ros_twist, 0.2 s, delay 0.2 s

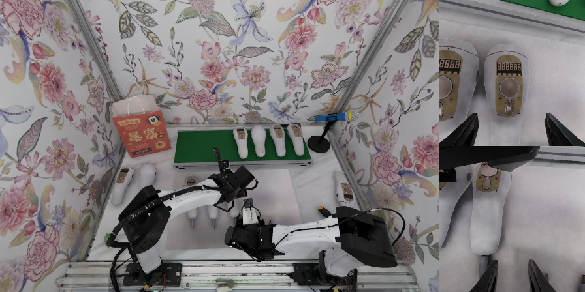R 186 -38 56, 78 7 -63, 11 -99 2, 34. L 291 17 92, 53 -11 -84, 11 -98 19, 72. Camera -136 62 875, 64 1 -76, 0 -100 -1

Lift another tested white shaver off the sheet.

right_twist: {linear: {x: -0.033, y: 0.042, z: -0.012}, angular: {x: -0.02, y: -0.08, z: 0.03}}
right_gripper: {position: 0.034}
left_twist: {linear: {x: 0.000, y: 0.003, z: -0.001}, angular: {x: 0.01, y: -0.01, z: 0.00}}
left_gripper: {position: 0.073}
